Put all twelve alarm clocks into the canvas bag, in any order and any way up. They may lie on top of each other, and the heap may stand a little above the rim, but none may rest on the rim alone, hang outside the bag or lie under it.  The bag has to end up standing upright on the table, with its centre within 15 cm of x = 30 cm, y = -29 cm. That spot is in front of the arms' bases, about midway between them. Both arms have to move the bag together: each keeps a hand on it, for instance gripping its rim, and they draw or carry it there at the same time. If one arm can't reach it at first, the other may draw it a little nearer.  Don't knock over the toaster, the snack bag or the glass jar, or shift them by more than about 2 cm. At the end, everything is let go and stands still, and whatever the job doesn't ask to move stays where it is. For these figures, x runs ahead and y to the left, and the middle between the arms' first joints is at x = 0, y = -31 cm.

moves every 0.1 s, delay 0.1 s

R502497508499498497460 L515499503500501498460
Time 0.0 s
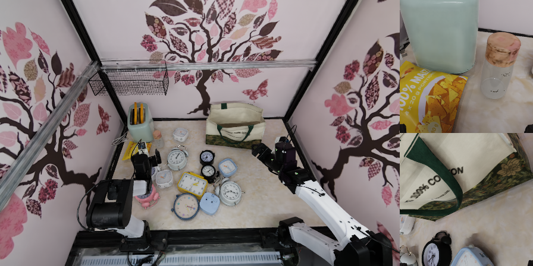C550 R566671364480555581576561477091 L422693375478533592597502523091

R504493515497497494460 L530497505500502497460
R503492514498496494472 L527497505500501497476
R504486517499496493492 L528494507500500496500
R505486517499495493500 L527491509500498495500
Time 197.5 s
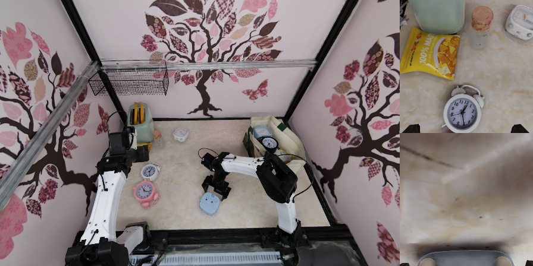C550 R513718325486594469589498454088 L424661355493573568599500510070

R498503500
hold
hold
hold
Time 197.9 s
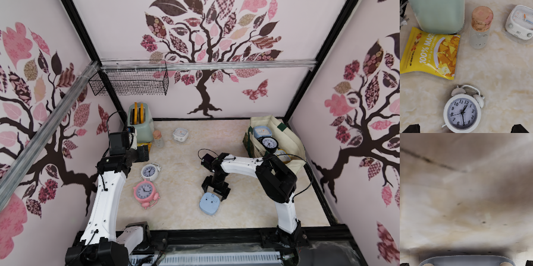C550 R512719325485594469589499454088 L424661355493573568599500510070

hold
R500500499500500500460
R500500499500500500460
R500500499500500500473
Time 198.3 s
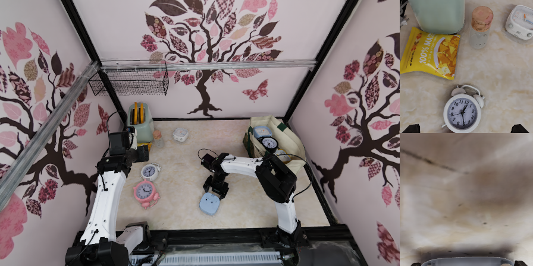C550 R512719325485594469589499454070 L424661355493573568599500510070

R500499500500500500475
R500499500500500500475
R500499500500500500475
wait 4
R499488500
R499477500
R500461501
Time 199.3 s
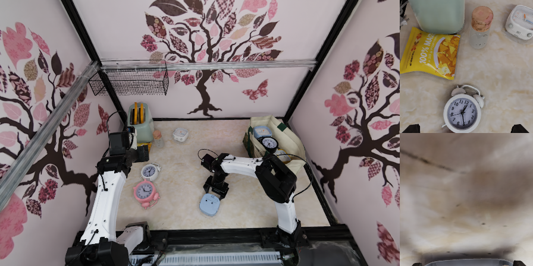C550 R513719325486594469589498454069 L424661355493573568599500510070

R501447502502500501490
R512433509507497502490
R523425515512494501490
R534424521516492501490
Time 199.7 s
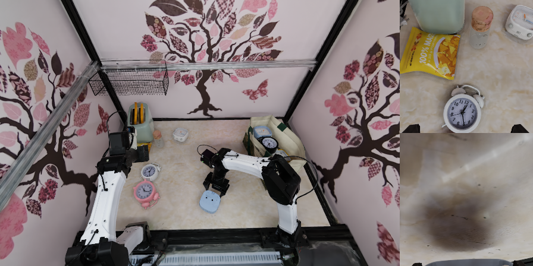C550 R513707326487595471589499455069 L424661355493573568599500510070

R542427525518490499490
R548433526519489498490
R549435526520488497490
R550437527520486498490
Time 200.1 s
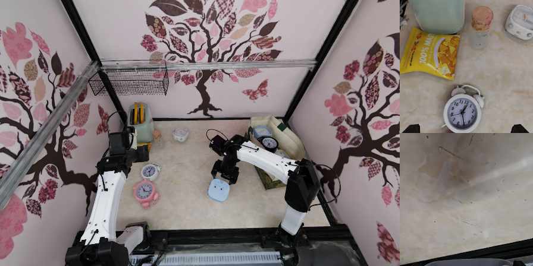C550 R522687334486598486592507462069 L424661355493573568599500510070

R551437528521486498490
R552438528522485498490
R552439527523485497490
R552439527524484497490
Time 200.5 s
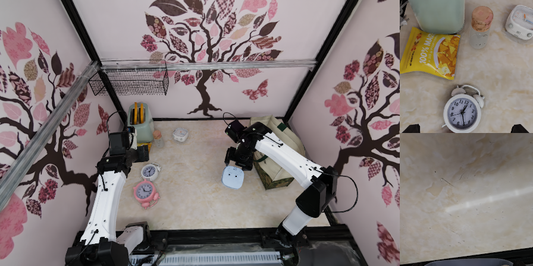C550 R536670343487599503596513474069 L424661355493573568599500510070

R552439528524483497490
R553440529525483497490
R553441528525483497490
R552444527525482496490
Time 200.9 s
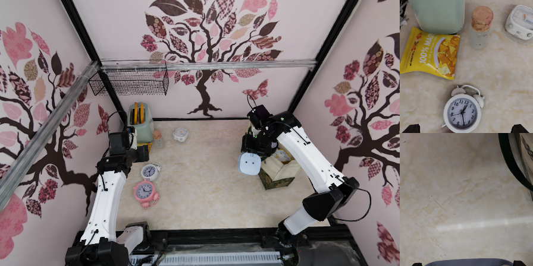C550 R551655353487597521598516488069 L424661355493573568599500510070

R551445527525481496490
R547455524524481496490
R542464521522482496490
R530472517519483497490
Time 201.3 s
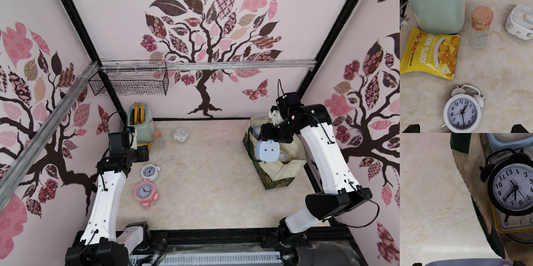C550 R569643362487592537599513501069 L424661355493573568599500510070

R528477519521483498490
R530481522523483498490
R525483519522485499490
R524490517523485498490
